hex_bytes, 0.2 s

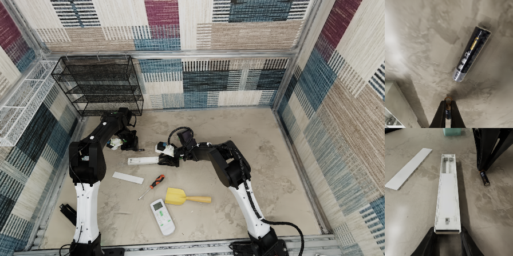R -165 879 512, -88 47 -4, -5 0 100, 31. L -296 870 573, 19 98 3, -6 -2 100, 7. Camera 891, -1 78 63, 100 1 0

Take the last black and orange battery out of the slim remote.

80180E8007F37FF8065CB802800807800800800F70
